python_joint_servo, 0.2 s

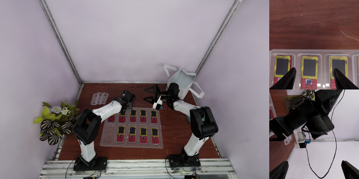R joints 12 101 59 43 -77 -88, 364 -61 265, 2 100 -1, 2 1 100, 94. L joints -35 104 74 -32 -18 -27, 382 91 99, 53 -1 -85, -8 -100 -4, 69. Camera -127 56 903, 65 -5 -76, -4 -100 3
right.servo_j([0.213, 1.761, 1.034, 0.748, -1.348, -1.538])
right.gripper.move(0.094)
left.servo_j([-0.616, 1.822, 1.286, -0.551, -0.311, -0.466])
left.gripper.move(0.069)

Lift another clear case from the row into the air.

left.servo_j([-0.506, 1.788, 1.271, -0.504, -0.278, -0.299])
